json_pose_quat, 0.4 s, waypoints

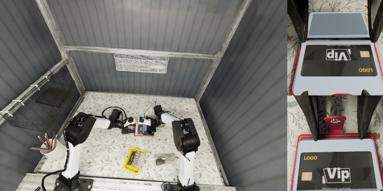R 370 -79 29, -1 66 -75, 100 2 0, 85. L 373 5 16, 4 -88 -47, -100 -4 -1, 55. Camera -78 -69 843, 70 1 -71, 5 -100 3
{"right": {"position": [0.370, -0.079, 0.029], "rotation": [0.251, -0.655, -0.669, -0.245], "gripper": 0.085}, "left": {"position": [0.373, 0.005, 0.016], "rotation": [0.354, 0.618, -0.595, 0.373], "gripper": 0.055}}

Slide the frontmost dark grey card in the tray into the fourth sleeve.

{"right": {"position": [0.371, -0.066, 0.024], "rotation": [0.244, -0.659, -0.670, -0.238], "gripper": 0.082}, "left": {"position": [0.370, 0.008, 0.007], "rotation": [0.347, 0.629, -0.595, 0.360], "gripper": 0.056}}
